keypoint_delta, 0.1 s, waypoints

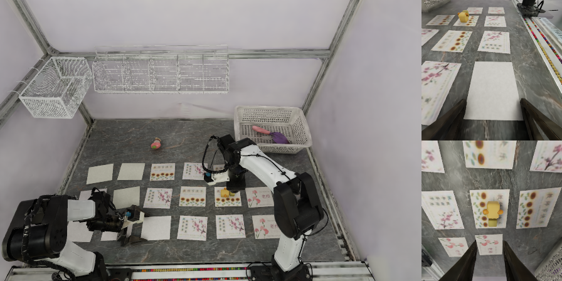R 97 792 410, 1 100 0, -1 0 100, 40. L -247 870 275, 84 54 5, 6 -1 -100, 88. Camera 883, 1 78 63, 100 -1 0

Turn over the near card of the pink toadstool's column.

R500499501500501494500501503 L499477500499502502501502493
